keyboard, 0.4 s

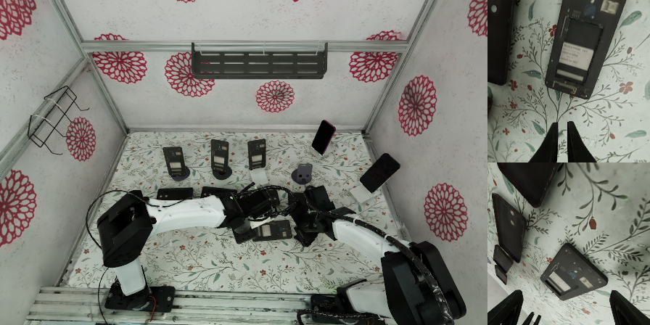R 141 812 382, -42 85 33, 49 52 -70, 85. L -10 803 364, 14 96 25, 33 19 -92, 10. Camera 867, -2 78 63, 100 2 0

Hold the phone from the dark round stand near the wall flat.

R> d14 f3 s5 i9 q8 j5 L> d3 f6 s1 k6 e6 j5 x1
